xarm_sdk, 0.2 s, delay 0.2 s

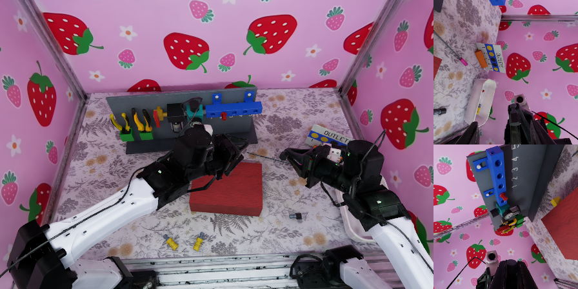R 267 -180 267, 71 61 -35, -45 1 -89, 13. L 276 -50 281, 48 -80 -37, 21 -30 93, 48. Camera -90 42 874, 55 -4 -84, -5 -100 1
right.set_servo_cartesian([267.4, -179.8, 266.6, -111.6, 16.4, -56.1])
right.set_gripper_position(118)
left.set_servo_cartesian([275.7, -49.6, 281.1, 111.7, 1.2, 31.6])
left.set_gripper_position(440)

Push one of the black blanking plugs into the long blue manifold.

right.set_servo_cartesian([314.3, -124.8, 273.7, -100.2, 14.7, -53.0])
right.set_gripper_position(0)
left.set_servo_cartesian([276.3, -55.1, 295.6, 109.2, 0.7, 31.2])
left.set_gripper_position(450)
